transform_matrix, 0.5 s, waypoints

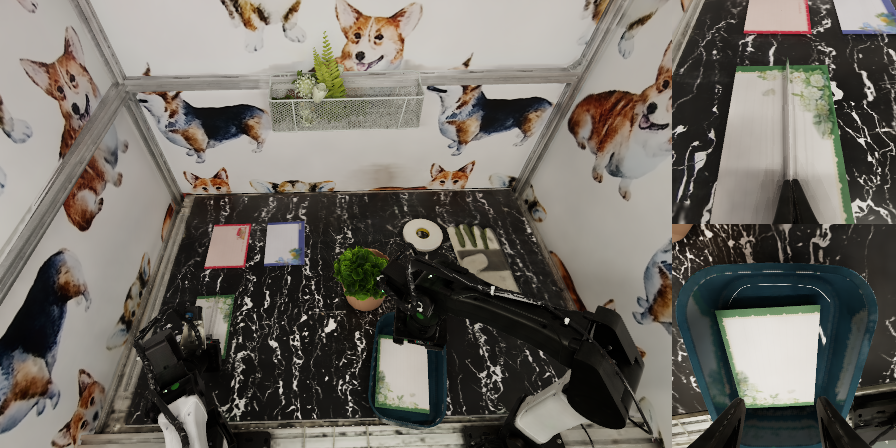R 182 -109 119, -1 -1 -100, -19 -98 1, 54. L 224 366 62, 76 1 -65, 2 -100 0, 2. Camera -121 66 894, 64 -1 -77, -2 -100 -1
right matrix: 0.981 -0.193 -0.010 0.182 -0.193 -0.981 -0.012 -0.109 -0.008 0.014 -1.000 0.119; gripper: 0.054
left matrix: 0.652 0.015 0.758 0.224 0.012 -1.000 0.009 0.366 0.758 0.003 -0.652 0.062; gripper: 0.002

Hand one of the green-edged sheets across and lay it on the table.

right matrix: 0.980 -0.197 -0.012 0.184 -0.197 -0.980 -0.004 -0.107 -0.010 0.007 -1.000 0.120
left matrix: 0.644 0.013 0.765 0.226 0.006 -1.000 0.011 0.366 0.765 -0.003 -0.644 0.064; gripper: 0.000
